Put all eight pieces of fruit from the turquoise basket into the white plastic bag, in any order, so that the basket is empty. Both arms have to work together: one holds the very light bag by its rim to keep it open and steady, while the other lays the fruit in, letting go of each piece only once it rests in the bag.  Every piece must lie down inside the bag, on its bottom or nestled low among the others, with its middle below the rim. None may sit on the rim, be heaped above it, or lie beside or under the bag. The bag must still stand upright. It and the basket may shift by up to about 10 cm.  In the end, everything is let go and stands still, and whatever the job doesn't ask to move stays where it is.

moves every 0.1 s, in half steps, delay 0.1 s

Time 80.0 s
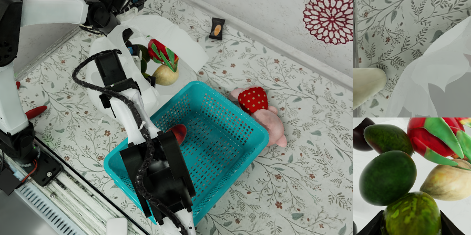C562 R474689385521569569598489482069 L457685424508585552568534435003

R496502501 L506508488494504499498
R496502501500498503516 L506508488494504499498
R496502501500498503516 L506508488494504499498
R496502501500498503513 L506508488494504499498
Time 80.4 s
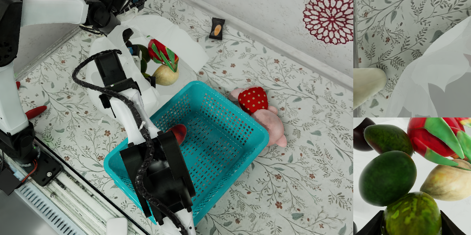C562 R473689385520569569598489482077 L458685423508585551567533434003

L493502503
L480500514501494502498
R504500502 L481500515503494500498
R506464501504500502500 L483500514503494500498
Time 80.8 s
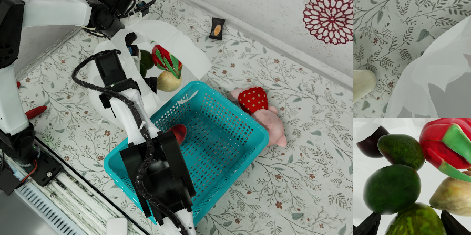C562 R472689385518570569598491484083 L460686420511587548565531431003

R506428501507500502500 L487498513
R509374495512498506500 L493500508
R512320493518496509500 L497500505
R531280475526494513500 L498500504
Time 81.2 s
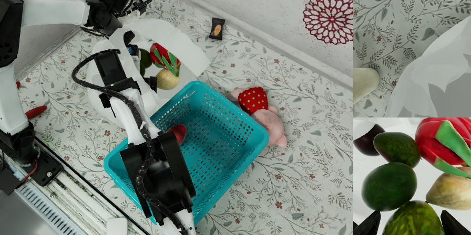C562 R473687385518570569598491484083 L459686421510587549566531432003

R546270455530492515500 L498498504
R573330418515478521500 L498498504
R586390397500464528500 L498498504
R595462385488456530505 L501498504
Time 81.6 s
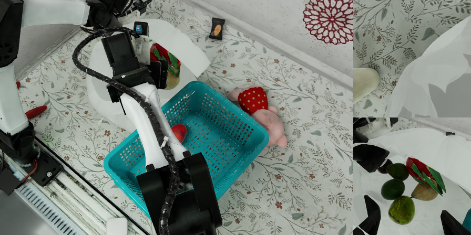C562 R485657374507565576599503488083 L459686421510587549566531432003

R589500381485452533505
R566518388488450530505
R550520393491450528500
R534504411499454524500
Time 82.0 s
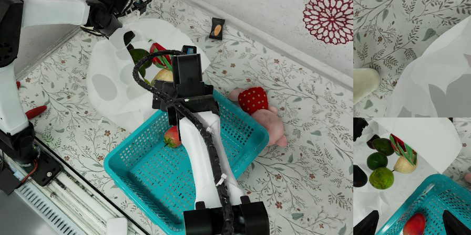C562 R504665356487574566598517500089 L459686422510586549567531432003

R525496423502458522500
R504480453507468515500
R487472474508474509500
R479468486509480505500
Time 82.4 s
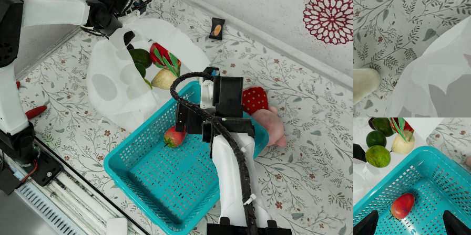C562 R511668348474574562596525510089 L459686422510586549567531432003

R478470489508486504500
R484472490507490502500
R487472490506492501500
R490476490504494502500
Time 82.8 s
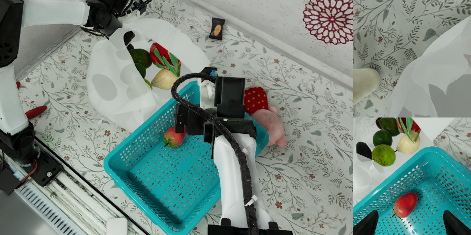C562 R509666347470572563595526515089 L459686422510586549567531432003

R492486493
R495498494
R497502497
hold
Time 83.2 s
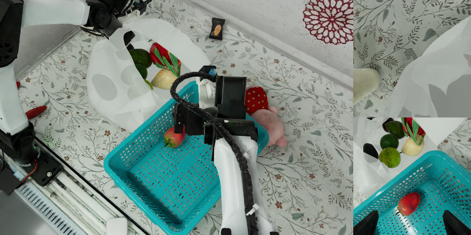C562 R508664346468571563595527517089 L459686422510586549567531432003

hold
hold
hold
R501498504
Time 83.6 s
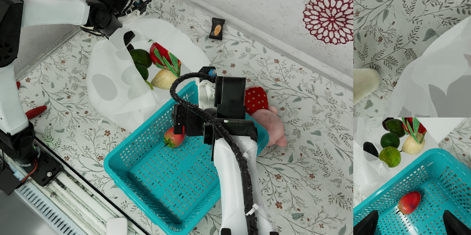C562 R508665346468571562595527517089 L459686422510586549567531432003

R501498504
R501498504
R501498504
R501498504
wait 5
R496528498499510508495
R492554493497522518495
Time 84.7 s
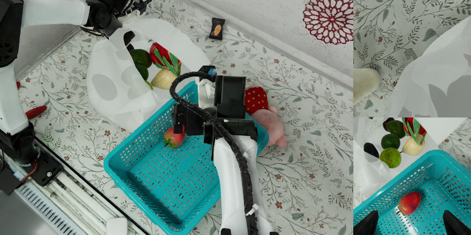C562 R508664346468571563595527517089 L459686422510586549567531432003

R481588489496528524492
R474604487496532524495
R470590501501526517500
R472580513506518511500
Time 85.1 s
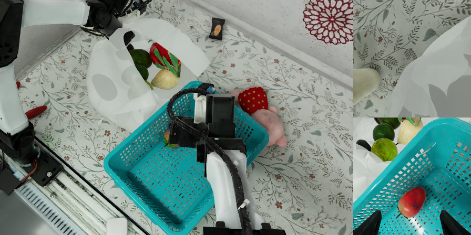C562 R504678343468571563593537506081 L459686422510586549567531432003

R478564518508512507500
R483556514508508504500
R488544510507506502500
R491538505506506501500
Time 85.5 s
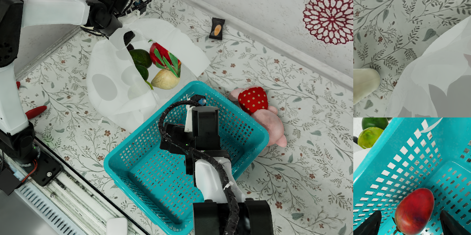C562 R499689344468569565591540502081 L459686422510586549567531432003

R498528501504506499500
R503520497
R506516495
R505516493
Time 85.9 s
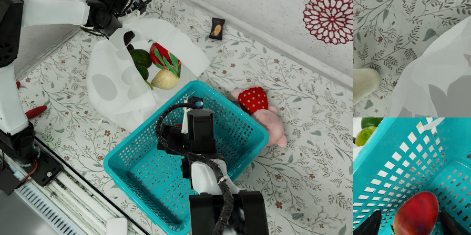C562 R498690345468567567591541503081 L459686422510586549567531432003

R505518491
R504520489
R502518490
R502512493
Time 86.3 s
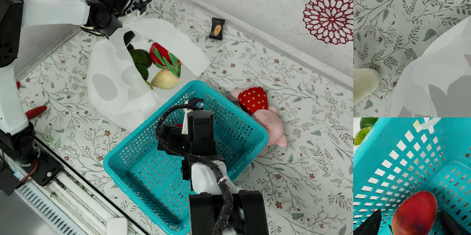C562 R498691345469567568591540502081 L459686422510586550567531432003

R502506499
hold
hold
hold
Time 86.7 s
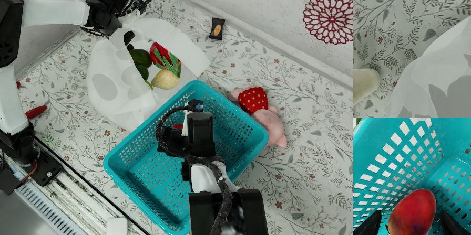C562 R498692345470567567592540501081 L459686422510586550567531432003

hold
R500500497498500501460
R502500499498500501460
R500500497498500501464
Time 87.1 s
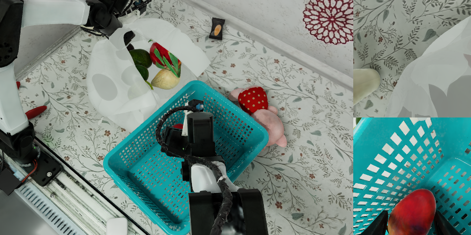C562 R498692345470567567592540501056 L459686422510586550567531432003

R502500499499500498476
R499500498499500498476
R502500499499500498476
R514470499
R527440501
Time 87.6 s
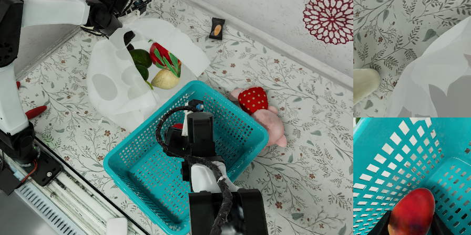C562 R499692344470568567592540501050 L459686422510586550567531432003

R545394502497498500490
R558350508502498499490
R548324512500496497490
R531324503496492495490
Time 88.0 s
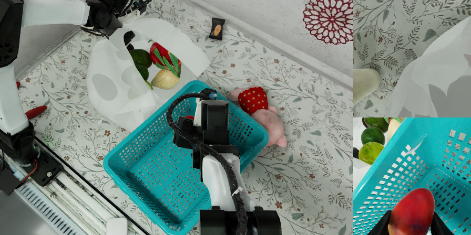C562 R508674347473568568592539497050 L459686422510586550567531432003

R478356508485492491490
R435386512476494489490
R391440521469498484490
R368492527465504482490
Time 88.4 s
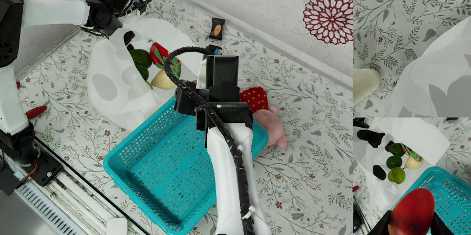C562 R500648355473569567594535502050 L459686422510586550567531432003

R371538525460510479490
R381550527461516475490
R399546531466518474490
R410544529469516474490
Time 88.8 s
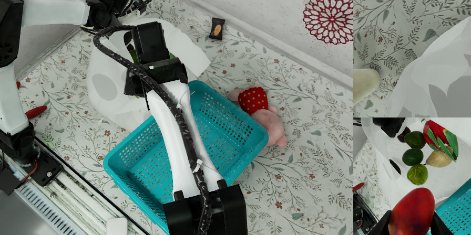C562 R473655362480582553597525498050 L459686422510586550567531432003

R439552516474516480490
R461564503477514485490
R493564485479512486490
R507550492484510487490
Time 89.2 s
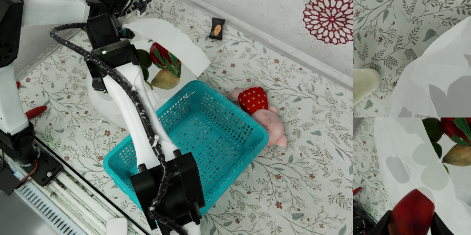C562 R462664366487588545598518493050 L459686422510586550567531432003

R509524498492506491490
R506504501498504494490
R506494501
R506492501
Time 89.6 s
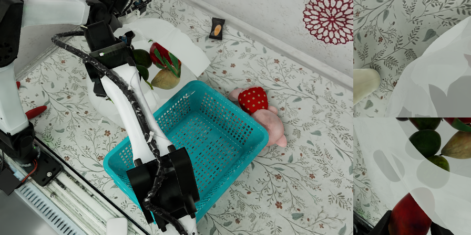C562 R463669365491591540598514490050 L459686422510586550567531432003

R504494502
R503496500
R503496500
hold
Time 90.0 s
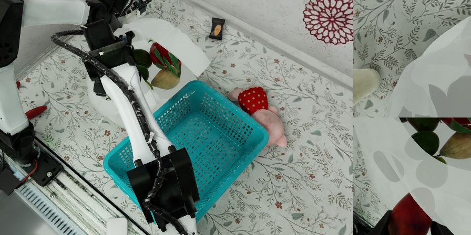C562 R463668365492591541598513489050 L459686422510586550567531432003

hold
hold
hold
hold
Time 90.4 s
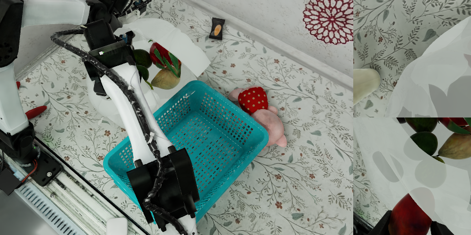C562 R464668365493591541599513489050 L459686422510586550567531432003

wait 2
R498518501495476509490
R498534501488454517490
R491552502483438524490
R491560505482434525490
R477560503488448520490
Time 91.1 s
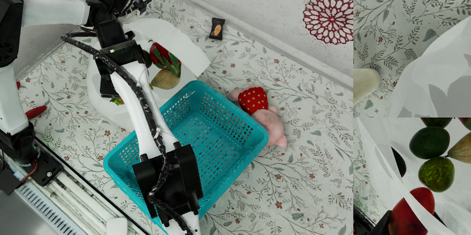C562 R464673366481592534598519504050 L459686422510586550567531432003

R462550495493462516490
R460536491496478511490
R462542497498486507490
R464550500497490505490
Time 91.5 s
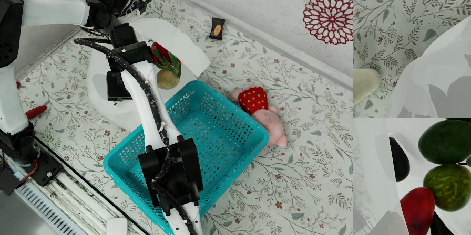C562 R461680368472592527595524517050 L459686422510586550567531432003

R470550504498492504490
R477546503498494504490
R483540504501494504490
R487538503501496504490
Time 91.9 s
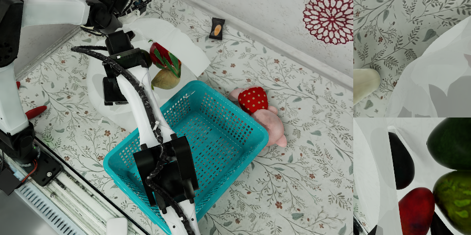C562 R458687369471592526595525519050 L459686422510586550567531432003

R486540499498496504490
R488534492495496504490
R488534489494494502490
R489532486491494502490
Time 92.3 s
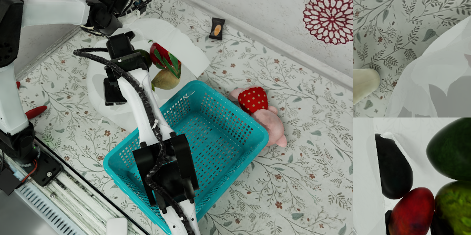C562 R457690371470591529595525520050 L459686422510586549567531432003

R489530483491494502490
R491528482491494502490
R492526481491494502490
R492526481491496502490
